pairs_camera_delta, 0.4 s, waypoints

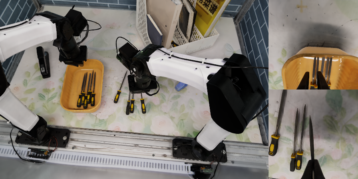R 28 2 711, -2 36 93, 99 -11 6, 4. L -238 -111 745, -2 34 94, 100 -4 4, 17. Camera 710, 0 -43 -90

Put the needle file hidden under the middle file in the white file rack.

R: position x=+31 y=-60 z=-19 rotation rx=+23.3 ry=-6.4 rz=+0.2 grip=-4 | L: position x=-60 y=-17 z=-24 rotation rx=+1.1 ry=+2.1 rz=+1.6 grip=-1
